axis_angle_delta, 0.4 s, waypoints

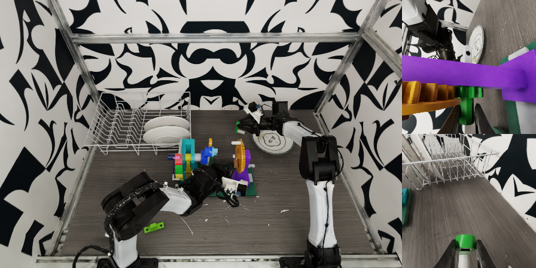R 570 -126 102, 32 88 -35, 94 -34 1, 24. L 327 -58 123, 69 -69 -24, -34 0 -94, 16. Camera -125 73 887, 63 -2 -78, -1 -100 1

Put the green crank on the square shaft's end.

right position: -13.2 -4.4 2.0; rotation: -0.30 -0.14 0.94 17.6; gripper: 0.9
left position: 0.0 0.0 0.0; rotation: 0.72 0.27 0.64 0.1; gripper: 0.2
